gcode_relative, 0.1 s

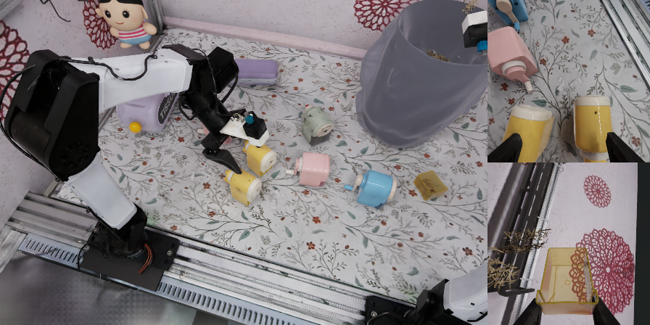R 514 -272 415, 75 62 22, -43 20 88, 47. L 225 105 120, -18 -64 -75, -95 32 -4, 74. Camera -134 -5 695, 50 16 -85, 28 -96 -2

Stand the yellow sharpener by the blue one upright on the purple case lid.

T1 G91 G1 X1.1 Y0.1 Z-0.1 A-1.0 B-0.9 C-0.3 S32.8
T2 G91 G1 X17.9 Y2.3 Z2.2 A-0.6 B0.8 C-2.1 S75.1
